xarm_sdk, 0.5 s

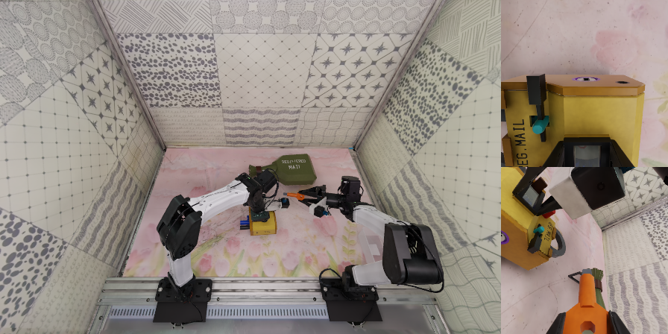R 305 -152 164, 30 93 -22, 53 3 85, 33. L 245 4 109, 1 -29 -96, -100 -5 1, 34. Camera -128 62 882, 63 0 -77, 0 -100 0
right.set_servo_cartesian([305.3, -151.8, 164.4, 104.4, -28.8, 155.3])
right.set_gripper_position(307)
left.set_servo_cartesian([244.7, 4.3, 108.8, 179.5, -16.6, -86.8])
left.set_gripper_position(310)

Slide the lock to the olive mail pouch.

right.set_servo_cartesian([305.1, -151.7, 164.4, 104.4, -28.8, 155.4])
right.set_gripper_position(0)
left.set_servo_cartesian([246.5, 82.4, 116.7, 178.8, -26.7, -97.7])
left.set_gripper_position(0)
